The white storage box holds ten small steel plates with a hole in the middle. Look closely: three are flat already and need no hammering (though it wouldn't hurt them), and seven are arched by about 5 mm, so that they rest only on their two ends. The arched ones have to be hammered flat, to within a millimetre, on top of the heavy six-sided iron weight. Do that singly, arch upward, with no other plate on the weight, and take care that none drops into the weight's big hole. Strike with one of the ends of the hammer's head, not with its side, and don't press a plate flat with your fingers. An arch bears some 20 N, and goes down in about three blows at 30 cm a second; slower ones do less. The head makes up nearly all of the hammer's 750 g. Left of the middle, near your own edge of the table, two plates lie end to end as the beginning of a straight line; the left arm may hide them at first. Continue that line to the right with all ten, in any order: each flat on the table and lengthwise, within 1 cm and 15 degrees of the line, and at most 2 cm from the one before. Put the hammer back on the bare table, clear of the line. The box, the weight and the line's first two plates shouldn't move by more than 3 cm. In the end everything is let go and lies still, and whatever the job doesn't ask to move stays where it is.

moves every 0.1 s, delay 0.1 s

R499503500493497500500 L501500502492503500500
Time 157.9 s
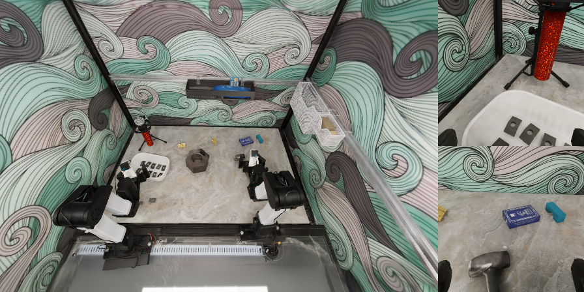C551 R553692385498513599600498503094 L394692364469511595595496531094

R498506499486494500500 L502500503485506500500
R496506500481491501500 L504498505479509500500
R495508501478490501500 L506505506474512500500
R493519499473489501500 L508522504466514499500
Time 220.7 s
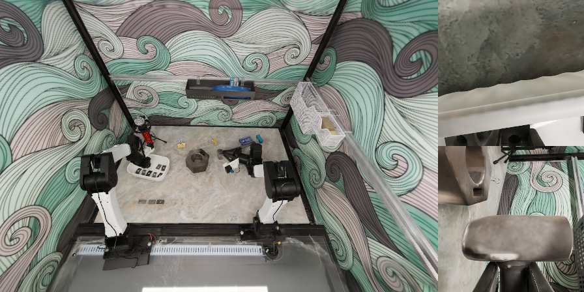C551 R514687384413519545486402514020 L398722381510598519593498462022

L502422489505503500490
L513431495505505500490
L525442498505507500490
L538460496504508500490
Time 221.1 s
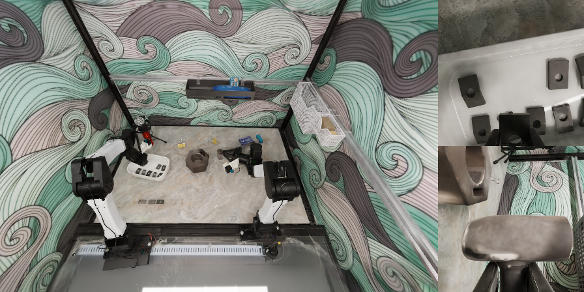C551 R514687384413519545486402514020 L401706380510597521592499460022

L543471496503507500490
L542474499504505500490
L539475503506503500490
L538475505507502500490
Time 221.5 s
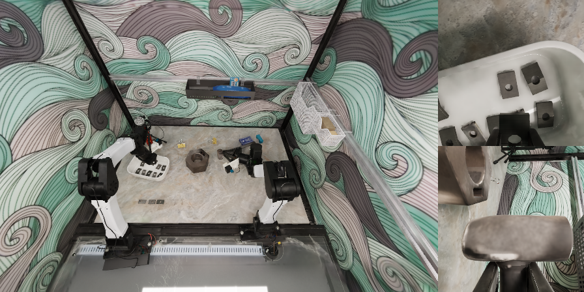C551 R514687384413519545486402514020 L417706378513598516587497450022

L537475507507501500490
L538475508507501500490
L538477509507501500490
L538481508506501500490
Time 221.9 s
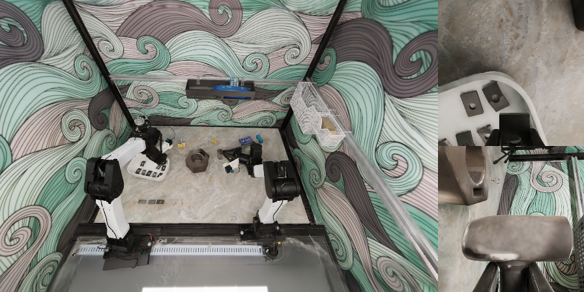C551 R514687384413519545486402514020 L431703378514597517584498445022

L537486507505501500490
L537488507504501500490
L537487508504502500490
L538485508505502500490
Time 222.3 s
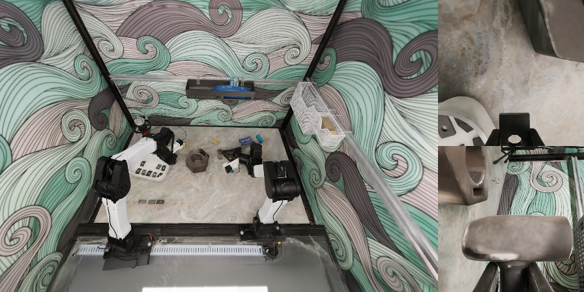C551 R514687384413519545486402514020 L445704378515598516581498441022

L539485508505502500490
L539485506504502500490
L539485507504501499490
L538486507504501499490
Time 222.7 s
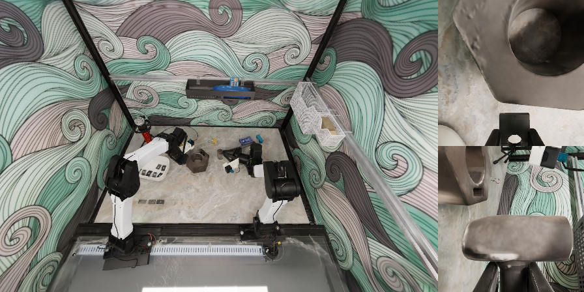C551 R514687384413519545486402514020 L460705379516597517577498436022

L537486506503501499490
L538486506503502500490
L536486506503502500490
L523485505503501500490
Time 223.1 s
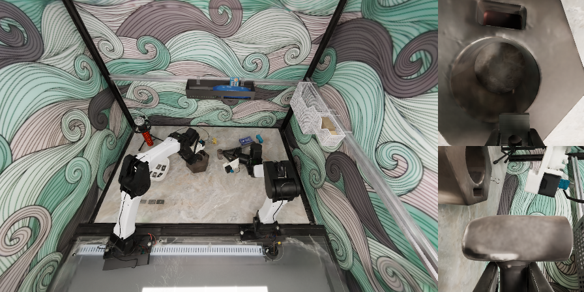C551 R514687384413519545486402514020 L475705380517597516574498433022

L518485504
L514485504503499500490
L515484506503500499490
L515485504503500499490
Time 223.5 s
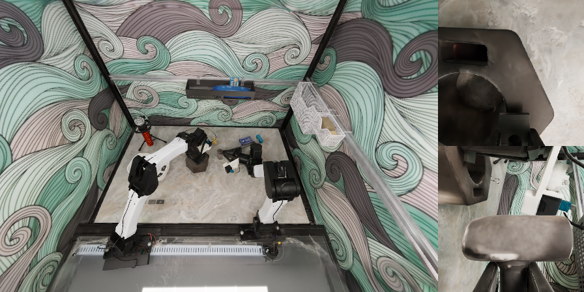C551 R514687384413519545486402514020 L482706380517597516573499431022

L510485503503500499490
L503489503503499499490
L498491504503499499490
L497492506503498499490
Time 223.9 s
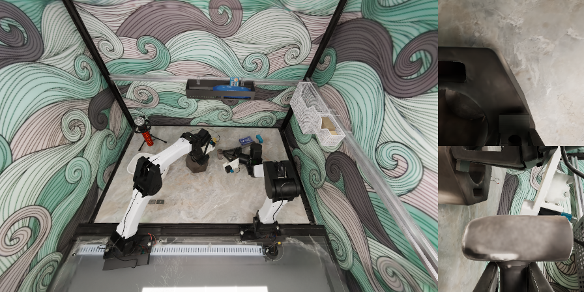C551 R514687384413519545486402514020 L485706379517597515572498430022

L497494506503498499490
L497497506504498499490
L497496506504499499490
L497496506504499499490
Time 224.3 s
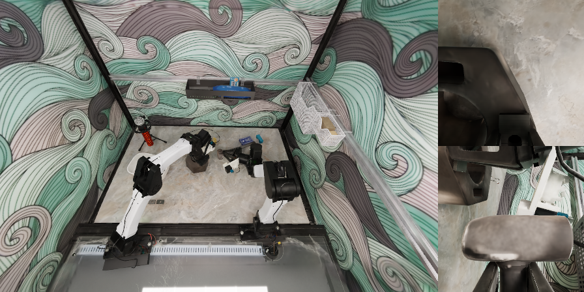C551 R514687384413519545486402514020 L485707379517597515572498430022

L497498505503499499490
L497498505503499499490
L497498506503499500490
L497498506503499500490
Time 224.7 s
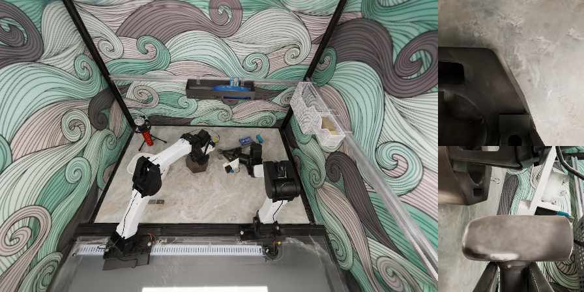C551 R514687384413519545486402514020 L485707379517597516572499430022

L497498506
L497498505
L497498505
L497498505
L497498505
L497496505
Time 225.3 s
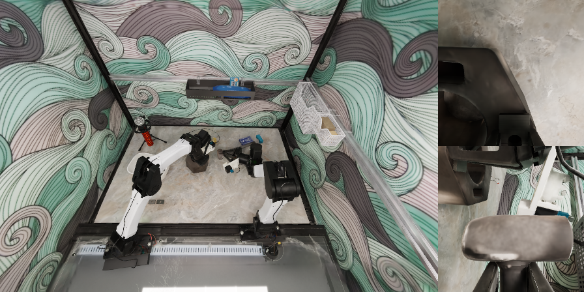C551 R514687384413519545486402514020 L485707379517597516572499430022

L497495505
L498496505
L498498505
L498498505
L497498505
L497498505
L497498505
L497498505
L497498505
L497498505
L497498505
L497498505502499500521
L497498505502499500521
L497498505502499500515
L496498504
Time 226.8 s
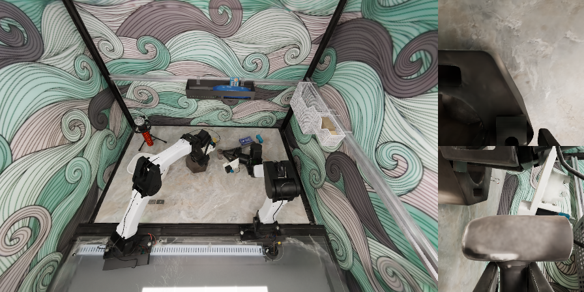C551 R514687384413519545486402514020 L486707379518597516571498430041

L497498503
L497498503
L497483503
L496468504
L496460504
L486460506
L473470506498499501500
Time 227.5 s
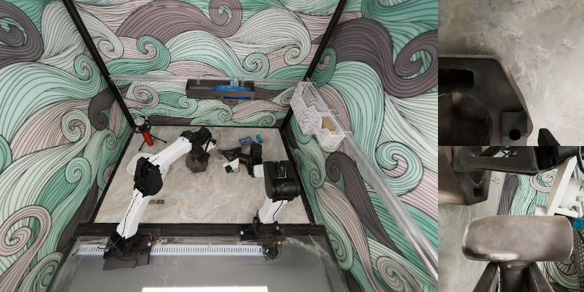C551 R514687384413519545486402514020 L487699381519596519572500430041

R486501499 L460483508497499503500
R473501498 L455487512498500502500
R463502498 L456490512
R458503497 L460490510499503501500
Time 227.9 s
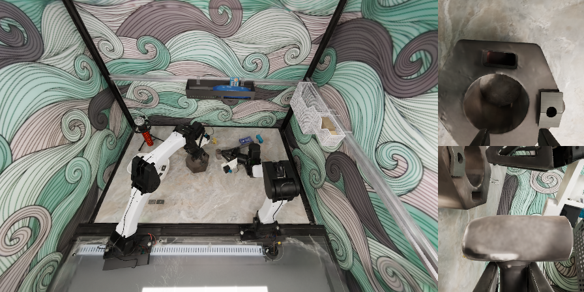C551 R508687383412519544485402514020 L474700386514598517575500433041

R461503500499503501490 L463485510500504499500
R465501504500505501490 L465482511501504498500
R465498507502506502490 L476482505500504498500
R464495508503506502490 L488482500501504498500
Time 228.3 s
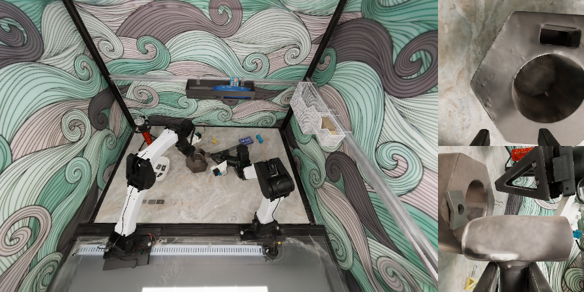C551 R495691380411522540484403518020 L462701391513598516575501434041

R475488511505506502490 L499481497501504497500
R488480514506506502490 L504481496501504497500
R497475516507506502490 L504481495501503497500
R501475516507506501490 L504481497502503497500
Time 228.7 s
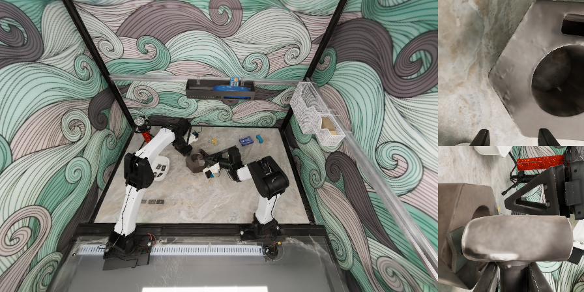C551 R488692379412524540482403519020 L460701391513598515574501433041

R501492513506505505490 L503482498502502497500
R501507510504504509490 L503483499502501497500
R500521509504504513490 L502485500502501498500
R502533505502503515490 L501488500
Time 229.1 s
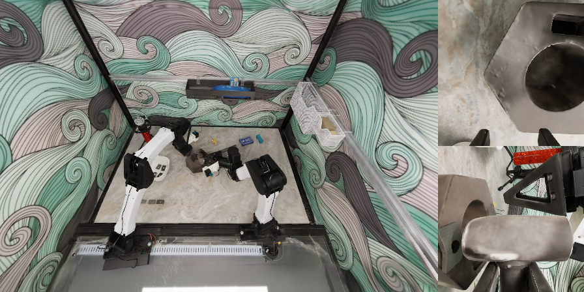C551 R487697381412520543487403519020 L461698391515598514573499431041

R503504502504503509490 L500492500
R505489500501504499490 L500497500
R507477501498505491490
R507464502500505488490
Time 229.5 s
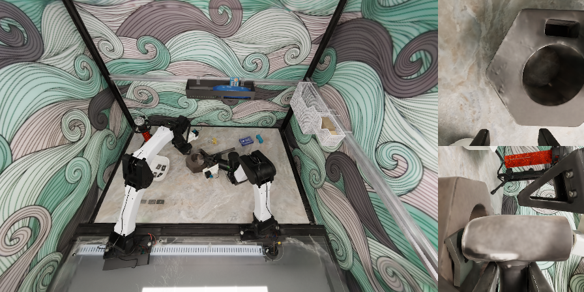C551 R487696381410514541492402517020 L461696390516598515572499431041

R505482503502505495490
R503508505502504502490
R502535507500504507490
R502547506498504510490
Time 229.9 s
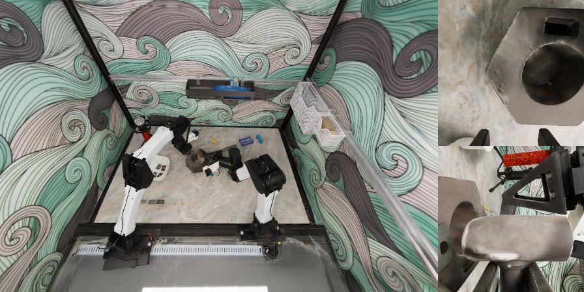C551 R487696381411517542490402518020 L461696390516598515572499431041

R503511503502504506490 L500502500
R506490502500505497490 L500502500
R507477502497506489490 L499502500
R507464502499506487490 L499502500
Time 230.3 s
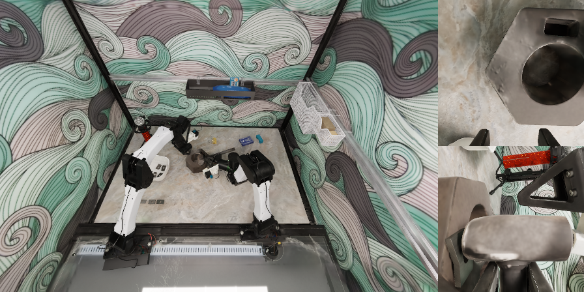C551 R487696381410513542493402517020 L461696390516598515572499431041

R505483502502505494490 L500502500
R503511505501504501490 L500502500
R502539507498504506490 L500502500
R502549505497504510490 L500502500
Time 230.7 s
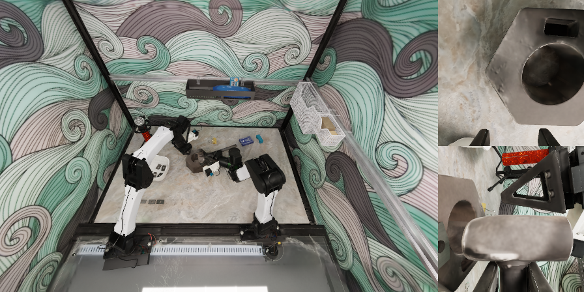C551 R487696382411517542490402518020 L461696390516598515572499431041

R503511502502503506490
R505490500500504497490 L500502500
R506477501497505489490 L500502500
R506465501499505487490 L499502500
